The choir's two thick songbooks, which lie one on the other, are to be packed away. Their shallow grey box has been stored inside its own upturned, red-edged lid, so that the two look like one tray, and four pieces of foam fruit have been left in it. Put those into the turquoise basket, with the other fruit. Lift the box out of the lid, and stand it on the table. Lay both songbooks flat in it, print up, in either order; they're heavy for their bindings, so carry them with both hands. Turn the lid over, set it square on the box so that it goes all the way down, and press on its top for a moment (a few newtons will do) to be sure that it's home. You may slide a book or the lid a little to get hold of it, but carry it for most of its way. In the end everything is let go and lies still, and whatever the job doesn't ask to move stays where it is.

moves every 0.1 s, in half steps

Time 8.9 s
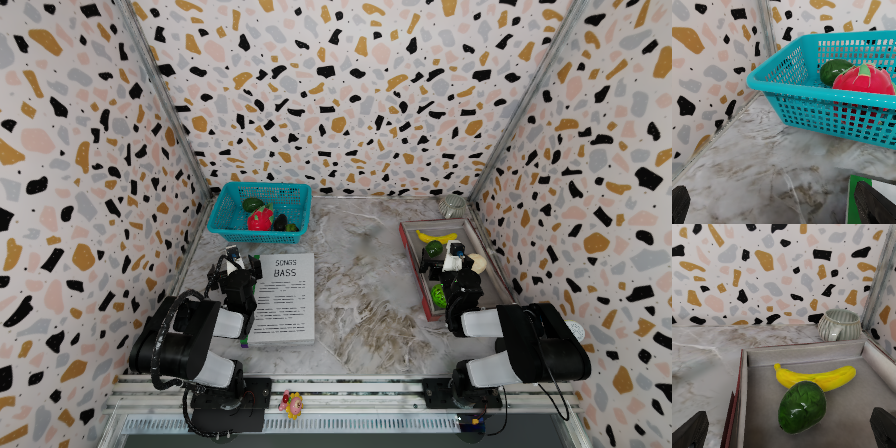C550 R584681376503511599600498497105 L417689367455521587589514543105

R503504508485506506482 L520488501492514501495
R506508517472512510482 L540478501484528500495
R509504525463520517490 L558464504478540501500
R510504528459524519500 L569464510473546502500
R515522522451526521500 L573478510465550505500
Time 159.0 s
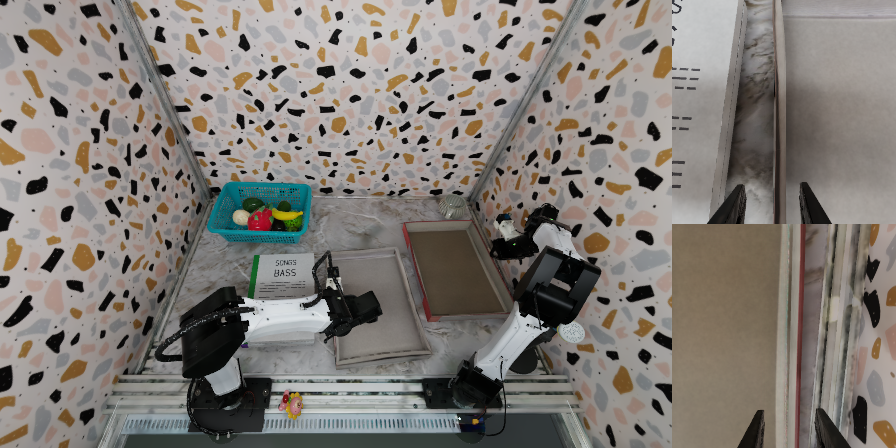C550 R638696382496593538600501509033 L498695336492579561599501512035

L504490501
R500506498 L502496500
R500506498
R500506498
R500506498
R500506498
R500506498
R500506498
R500506498
R471504488498494498540 L493502507498510502540
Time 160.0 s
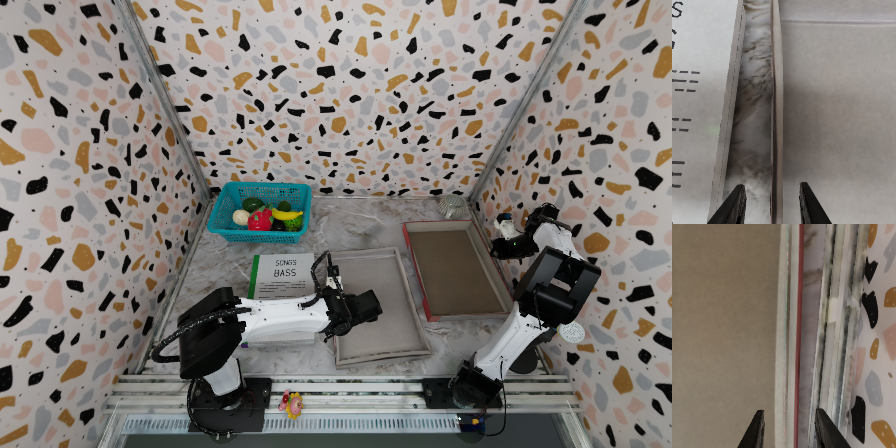C550 R638696382496593537600500509043 L498694336493579561599499512045

R443502476498490498540 L484500516496520501540
R420498467501484496540 L479502519495530503540
R434488483505486497531 L478508515494526503530
R435482491507484493521 L484514512493532505520
R435488489507484493506 L488518513491536505506
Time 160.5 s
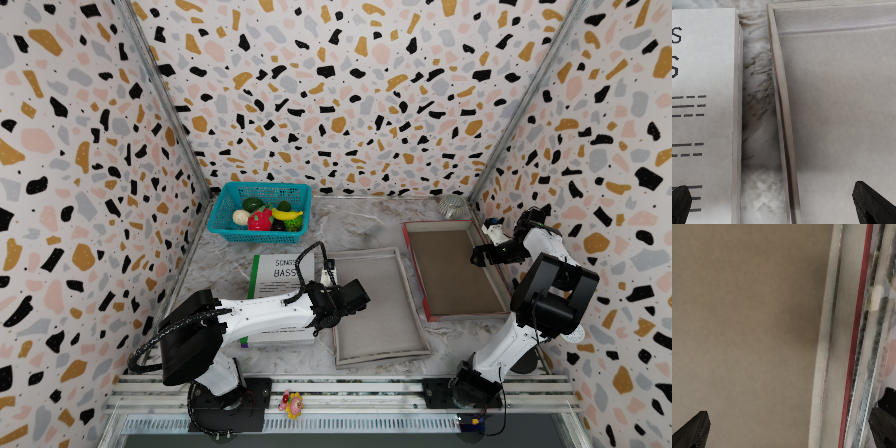C550 R626696376494593535599500517103 L494692340499579561600501501103

R419494475503482494500 L482516516491538505500
R436494483505486497500 L490512513494532503500
R437490485505486497500 L494512511494534501500
R434494483505486495500 L494514511494538503500
R419496473503482494500 L486516516494540503500
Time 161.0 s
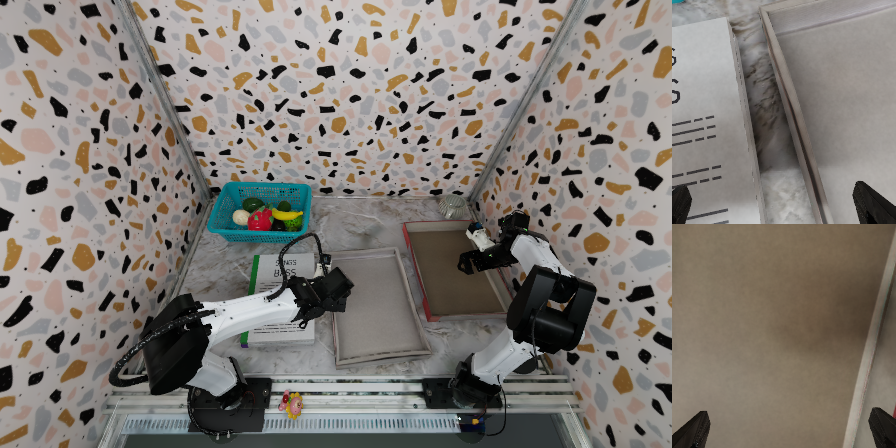C550 R612695370492594534596498527103 L489693344506582557599503485103

R434496481505486497500 L492512511494534501500
R438494483505488497500 L496510512494536499500
R434498481503488496500 L496510512494540499500
R421500471501486496500 L490512517494542499500
R434500479502488498500 L497510510496536499500
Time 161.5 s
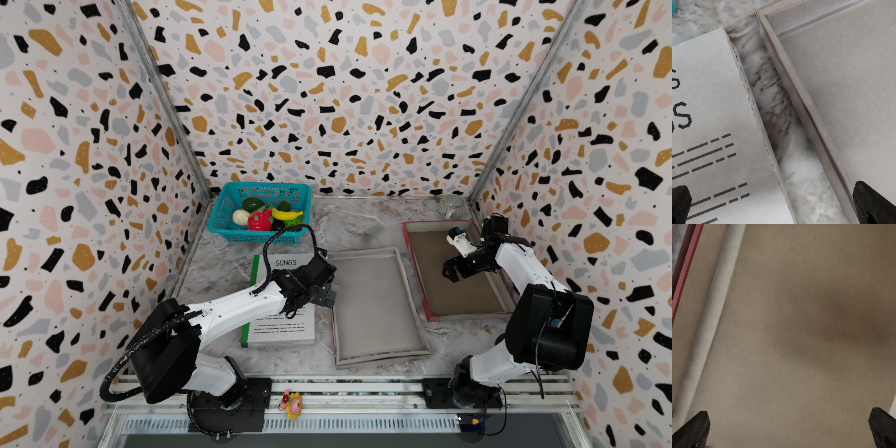C550 R597693365490593534592495540103 L484693348513584552595505469103

R439500477502490498500 L501510510496538499500
R435502475500490498500 L499508510496540499500
R421504469500488498500 L490508517496540497500
R435500477500490498500 L496506514498534498500
R439502473500492498500 L501504510499538496500
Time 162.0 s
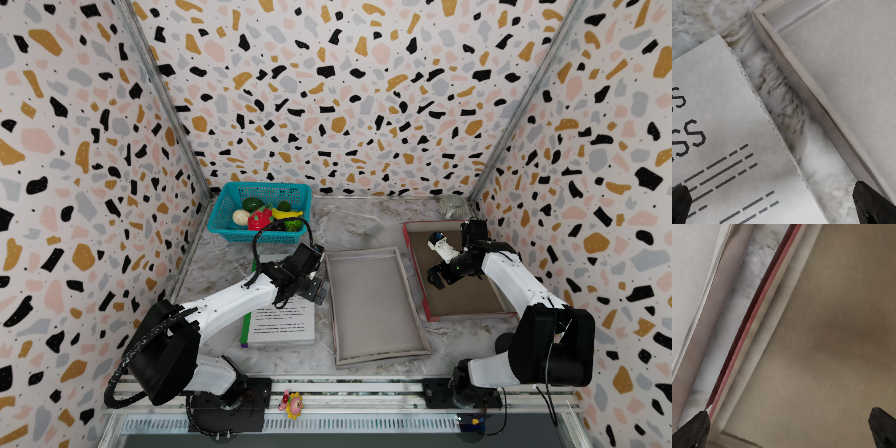C550 R584692361488593535586492550103 L480694351519587546589505454103

R435504471498490498500 L500502512499540496500
R422508463498488498500 L493502519498542498500
R438506469498490500500 L500500516499536496500
R442506470498492498500 L504500515498538498500
R438508467496492497500 L504500517496540497500
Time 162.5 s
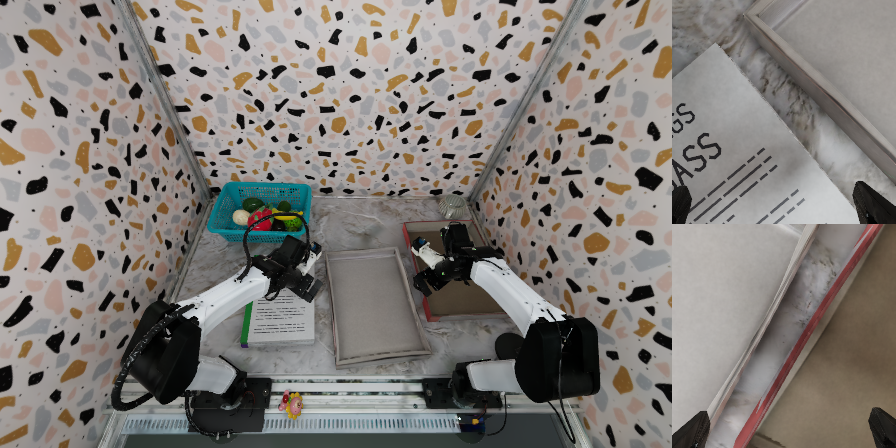C550 R570691356486593534580490559103 L475694354525588541580506440103

R425508461497488495500 L497502522494542497500
R440508467496492497500 L500504516496536497500
R446508468496496497500 L500504514496538497500
R440510466496498497500 L500504512494540497500
R427510462496496497500 L493504519494542497500
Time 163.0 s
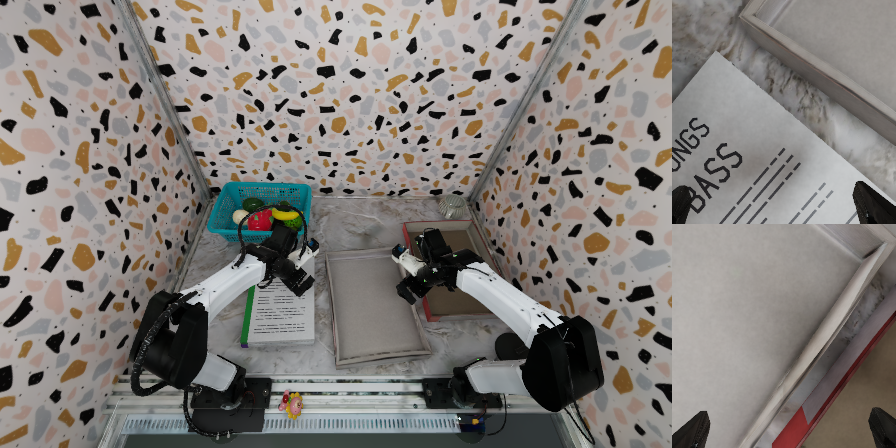C550 R556691350485593532573489567103 L471693358529590533568505427103

R442508468 L498504514495536495500
R447508473498500498500 L501506510495538495500
R441508472498500498500 L499506510495540495500
R426508468499496496500 L494504517495542495500
R440508478 L498506512495534495500
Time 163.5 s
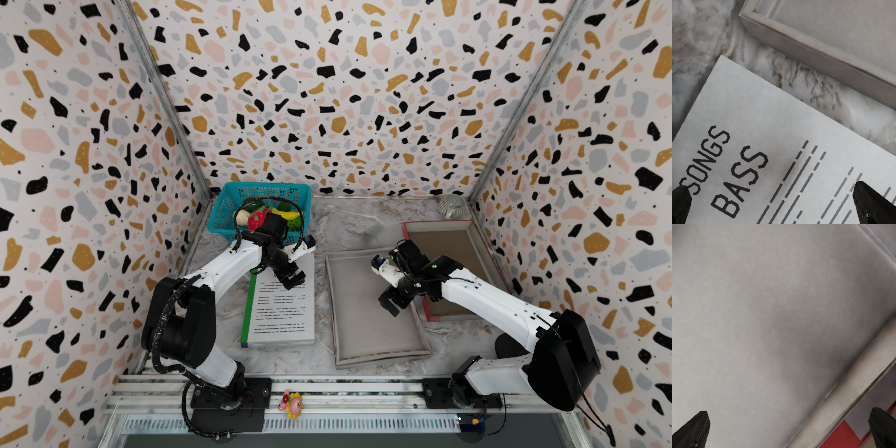C550 R542692342483594529567489574103 L467693362532591526555504416103

R440504484500498498500 L499506508493536495500
R433500485502498498500 L497506508493538495500
R418498479502494498500 L490506513493540495500
R434500483 L495508507493532493500
R437500485500498500500 L497508504491534493500
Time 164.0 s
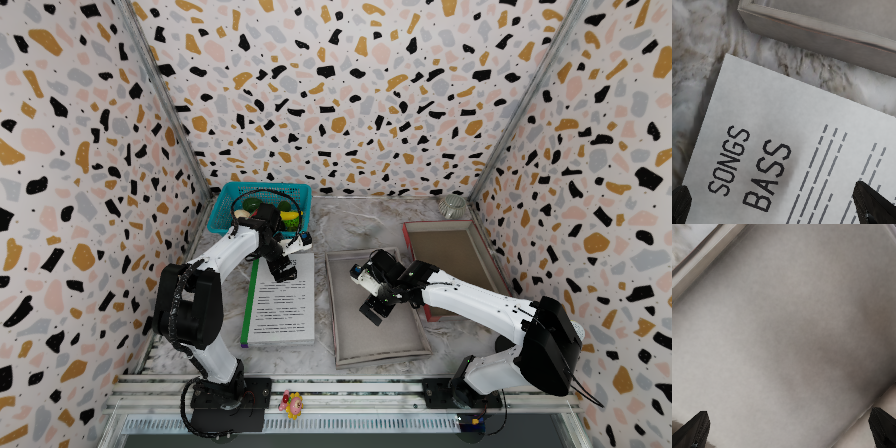C550 R529693337483595528561488579103 L463693366533593517540503408103

R434502483500496498500 L497508506491536493500
R418502479502492498500 L492508513491540493500
R432504479502494498500 L495510505491532493500
R436506479502494498500 L498514500489534492500
R430506480502494498500 L498514498489536492500
